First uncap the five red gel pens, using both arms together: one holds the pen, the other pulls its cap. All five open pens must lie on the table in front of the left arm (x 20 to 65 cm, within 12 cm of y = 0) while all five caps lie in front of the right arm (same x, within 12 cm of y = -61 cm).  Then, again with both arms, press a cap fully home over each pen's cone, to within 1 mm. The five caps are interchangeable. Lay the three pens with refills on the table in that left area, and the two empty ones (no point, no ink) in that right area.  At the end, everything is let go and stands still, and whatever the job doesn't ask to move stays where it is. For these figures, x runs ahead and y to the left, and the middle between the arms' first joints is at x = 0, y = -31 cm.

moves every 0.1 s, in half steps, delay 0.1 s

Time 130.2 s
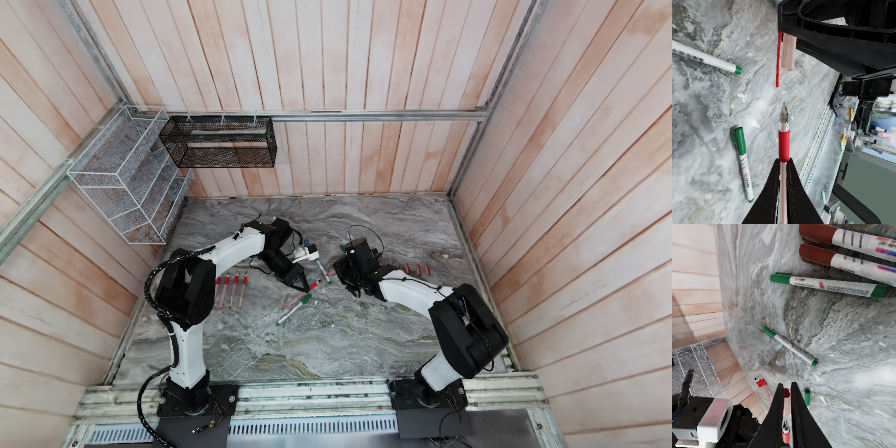C551 R500701371456574551544567440009 L479699349564568464548428449008

R496506493496490501492
R496506493496492501492
R496506493497494500492
R499506493
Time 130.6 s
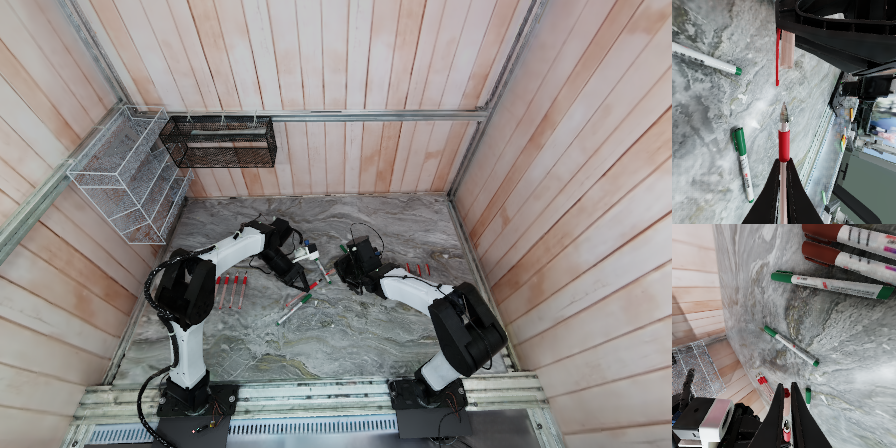C551 R500701372454574549545567441009 L479699349564568465548428449008

R500504494
R502506496
R503504497
R501504499
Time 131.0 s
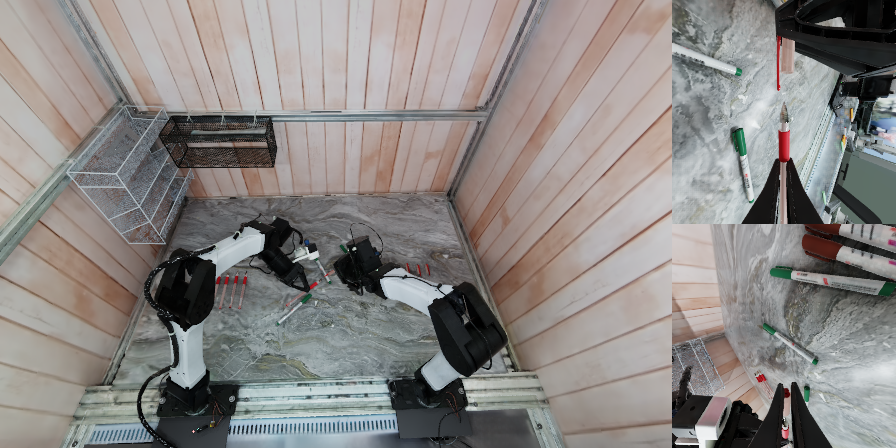C551 R499701371453574547546567441009 L479699349564568465548428449008

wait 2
R496502496
R492500491500498500492
R482500484500494500492
R474500478500492500492
R463500469500488500492
R461500466500488500492
R462500467500492500492
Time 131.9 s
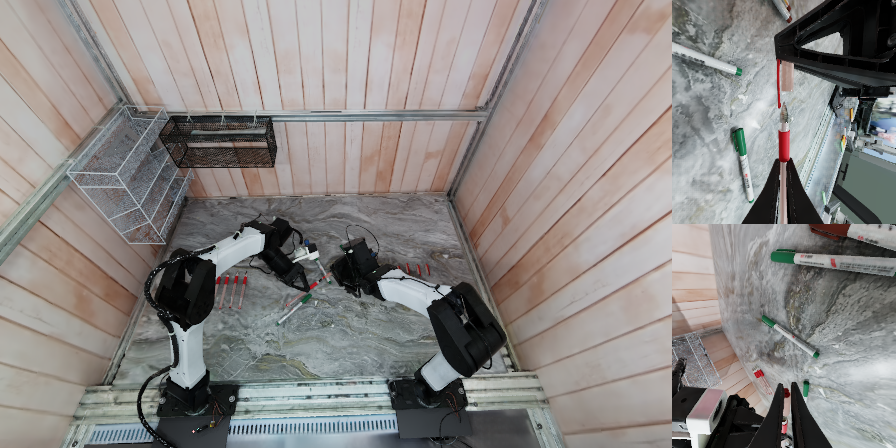C551 R496701368451574546548567443009 L479699349564568464548428450008

R459500464
R458500463 L497500506
R461502466497498503492
R454504458495492507492 L498500504
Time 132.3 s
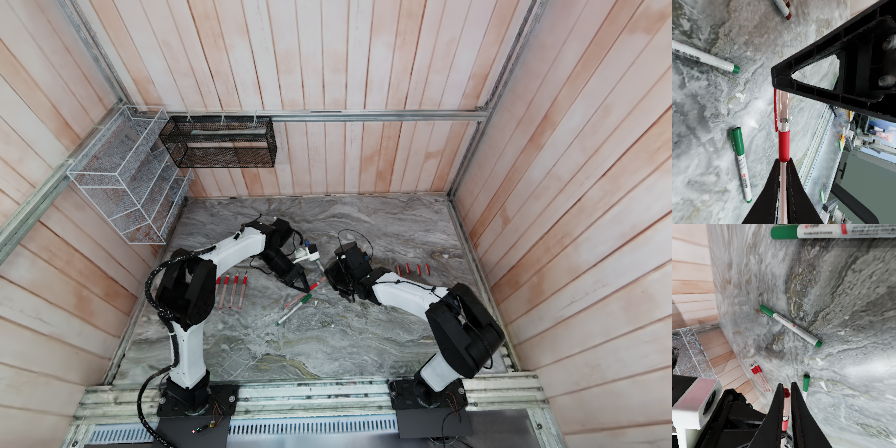C551 R492702365452575545550566444009 L479699348564568463548428451008

R448504452492486510492 L503500506
R451504455494484511492 L505500509504498496493
R451502455494482511492 L507498510504498496493
R453500457494482511492 L508498509506498495493
